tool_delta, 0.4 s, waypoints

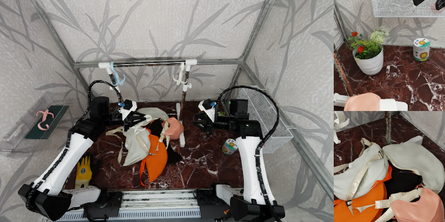R 129 513 379, -81 39 44, 48 1 88, 42. L -120 508 391, 93 26 27, 25 10 -96, 12. Camera 897, -1 76 65, 100 1 0

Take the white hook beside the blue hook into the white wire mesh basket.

R500463553523501492499 L477526508472489500488
